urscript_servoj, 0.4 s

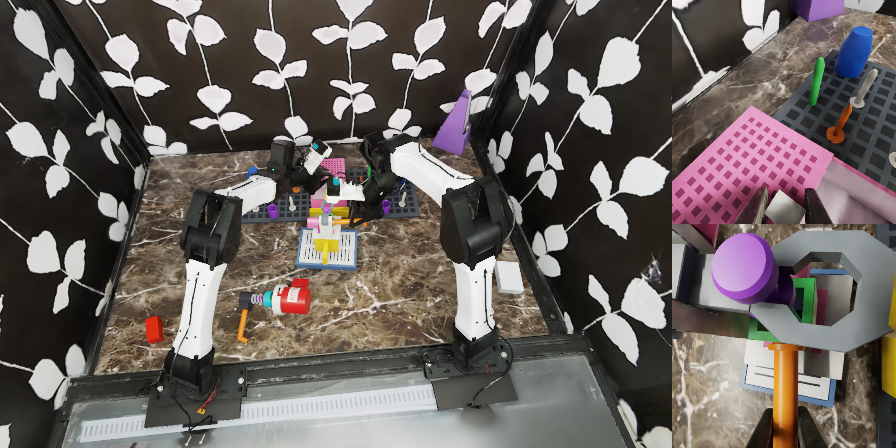R joints 20 116 99 -70 -32 -64, 339 -75 125, -17 50 -85, 98 -3 -21, 13. L joints -23 138 103 1 31 20, 546 -22 78, 45 -75 -48, -86 -51 1, 22. Camera -160 3 880, 55 -4 -84, -9 -100 -1
servoj([0.3419, 2.0232, 1.7259, -1.2260, -0.5565, -1.1110]) # right
rq_move(218) # right
servoj([-0.4032, 2.4153, 1.7931, 0.0246, 0.5412, 0.3445]) # left
rq_move(192) # left

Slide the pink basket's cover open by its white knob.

servoj([0.3414, 2.0562, 1.7588, -1.2928, -0.5890, -1.1741]) # right
rq_move(255) # right
servoj([-0.3973, 2.4546, 1.8649, -0.0027, 0.5484, 0.3429]) # left
rq_move(255) # left
